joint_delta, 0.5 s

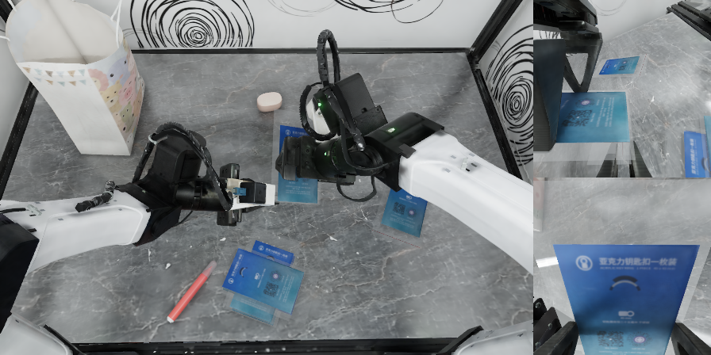R joints 31 93 70 -37 -10 31, 329 -69 149, 34 41 -85, 12 -91 -39, 79. L joints -34 98 43 23 45 48, 278 -16 122, 11 -92 -38, -93 4 -36, 10. Camera 3 1 721, 47 -1 -88, 0 -100 1

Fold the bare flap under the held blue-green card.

R502499499500499501487 L507447455516463474490
